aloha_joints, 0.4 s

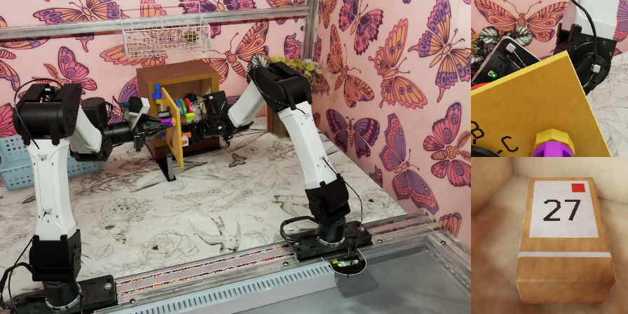R joints 21 125 73 27 -9 -4, 536 -66 88, 77 48 -42, 52 -85 -1, 59. L joints -18 110 53 56 68 25, 361 24 208, 7 -100 1, -91 -7 -42, 8. Camera -685 148 715, 82 -26 -51, -30 -95 0
[-0.317, 1.920, 0.927, 0.983, 1.193, 0.437, 0.09, 0.372, 2.188, 1.275, 0.468, -0.162, -0.073, 0.63]

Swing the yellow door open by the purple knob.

[-0.316, 1.918, 0.928, 0.954, 1.194, 0.440, 0.00, 0.334, 1.998, 1.040, 0.550, -0.201, -0.082, 0.64]
